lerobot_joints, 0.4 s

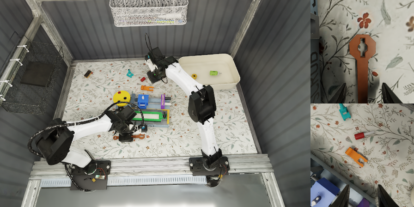R joints 30 123 115 -54 0 -1, 458 -37 156, 41 25 -88, 52 -86 0, 43. L joints -46 84 42 -38 8 41, 158 101 23, 1 -23 -97, -100 -3 0, 49. Camera -182 -48 959, 50 1 -86, -3 -100 -3
{"right_j1.pos": 30.2, "right_j2.pos": 122.6, "right_j3.pos": 115.4, "right_j4.pos": -53.5, "right_j5.pos": 0.1, "right_j6.pos": -1.1, "right_grip.pos": 46, "left_j1.pos": -46.4, "left_j2.pos": 83.7, "left_j3.pos": 42.2, "left_j4.pos": -38.1, "left_j5.pos": 8.3, "left_j6.pos": 41.1, "left_grip.pos": 53}

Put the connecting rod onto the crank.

{"right_j1.pos": 30.2, "right_j2.pos": 122.6, "right_j3.pos": 115.4, "right_j4.pos": -53.5, "right_j5.pos": 0.1, "right_j6.pos": -1.1, "right_grip.pos": 46, "left_j1.pos": -46.5, "left_j2.pos": 84.5, "left_j3.pos": 40.8, "left_j4.pos": -35.8, "left_j5.pos": 8.1, "left_j6.pos": 40.8, "left_grip.pos": 52}
